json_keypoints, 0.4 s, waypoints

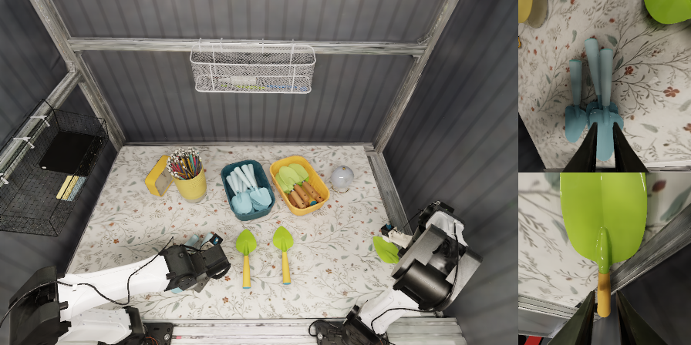R 190 -522 42, -14 -9 -99, 57 -82 0, 31. L 170 151 75, 42 14 -90, -50 -79 -36, 23. Camera -106 -40 893, 62 -1 -79, -1 -100 0
{"right": {"points": [206.2, -511.0, 159.9, 175.0, -501.2, 41.6, 204.2, -543.1, 41.5]}, "left": {"points": [120.0, 133.8, 182.3, 159.9, 134.1, 67.2, 181.1, 167.8, 82.6]}}

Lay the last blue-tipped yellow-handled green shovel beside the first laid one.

{"right": {"points": [201.3, -511.2, 137.1, 169.8, -502.2, 18.9, 198.9, -543.7, 18.8]}, "left": {"points": [136.0, 140.2, 134.8, 182.9, 132.8, 22.6, 204.8, 165.7, 37.5]}}
